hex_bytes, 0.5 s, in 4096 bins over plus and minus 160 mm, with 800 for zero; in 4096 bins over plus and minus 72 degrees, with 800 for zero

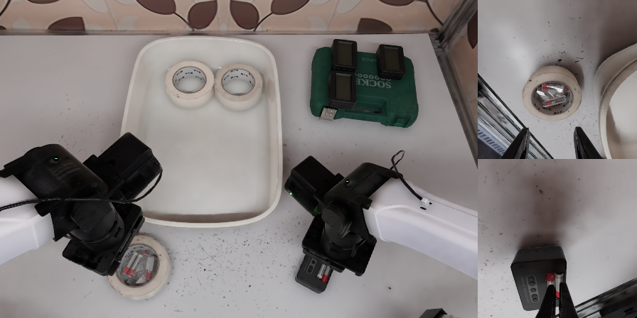R 188 681 164, 10 99 -8, 86 -13 -49, 3. L -168 606 162, -2 100 1, 39 0 92, 46. Camera 729, 3 88 47, 100 -4 0

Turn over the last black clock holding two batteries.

804804801800800800CE980080080080080080082C
